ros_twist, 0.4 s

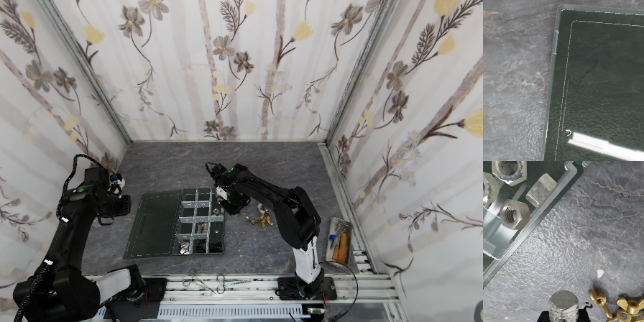R 266 -49 93, 1 0 -100, 69 -73 1, 16. L 238 365 162, 32 5 -95, 16 -99 0, 20. Camera -130 -74 887, 64 0 -77, -1 -100 0

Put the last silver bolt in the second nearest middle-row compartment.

right_twist: {linear: {x: -0.032, y: 0.111, z: 0.019}, angular: {x: -0.02, y: 0.00, z: -0.67}}
right_gripper: {position: 0.000}
left_twist: {linear: {x: 0.000, y: 0.000, z: 0.000}, angular: {x: 0.00, y: 0.00, z: 0.00}}
left_gripper: {position: 0.020}
